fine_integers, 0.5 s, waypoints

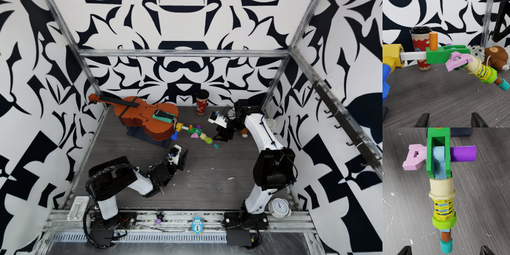R 367 -179 194, 16 59 -79, 94 -34 -6, 57. L 295 -9 154, 87 -49 2, -49 -87 -1, 35. Camera -137 -39 897, 61 -1 -79, 0 -100 1
36724,-17928,19394,-21678,-14965,-6890,5658,29487,-904,15364,19146,-5174,19520,3469

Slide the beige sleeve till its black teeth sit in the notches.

36099,-18735,20676,-21549,-15101,-7213,5712,29494,-901,15370,19118,-5153,19536,3508
